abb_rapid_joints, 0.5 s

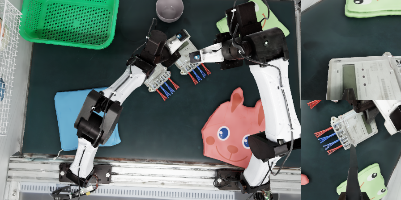R joints 19 124 139 -88 -2 -85, 433 -143 237, 26 14 -96, 93 23 28, 18. L joints -29 135 94 4 21 16, 510 -39 64, 48 -67 -57, -82 -58 -1, 0. Camera 175 59 940, 13 1 -99, 4 -100 0
T_ROB_R: MoveAbsJ [18.7,124.2,139.0,-87.8,-2.4,-84.5], vmax, fine, tool0;
T_ROB_R: g_MoveTo 18.0;
T_ROB_L: MoveAbsJ [-28.6,134.5,93.5,3.6,20.9,16.4], vmax, fine, tool0;
T_ROB_L: g_MoveTo 0.0;

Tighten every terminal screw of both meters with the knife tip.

T_ROB_R: MoveAbsJ [18.3,125.3,139.7,-87.8,-1.8,-85.1], vmax, fine, tool0;
T_ROB_R: g_MoveTo 0.0;
T_ROB_L: MoveAbsJ [-28.7,134.9,93.1,2.5,20.7,16.4], vmax, fine, tool0;
